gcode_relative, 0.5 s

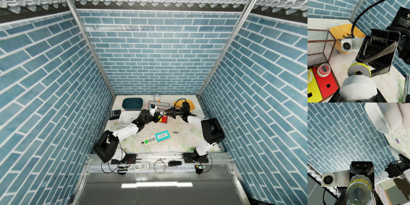R 335 -57 201, 1 100 -6, -54 -5 -84, 31. L 310 -9 207, 48 -84 -27, -66 -55 51, 40. Camera -107 61 891, 63 -1 -77, -1 -100 1

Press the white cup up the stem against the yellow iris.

T1 G91 G1 X0.0 Y0.0 Z0.0 A0.0 B0.0 C0.2 S19.5
T2 G91 G1 X4.9 Y-7.3 Z-2.2 A0.0 B0.0 C0.0 S29.6
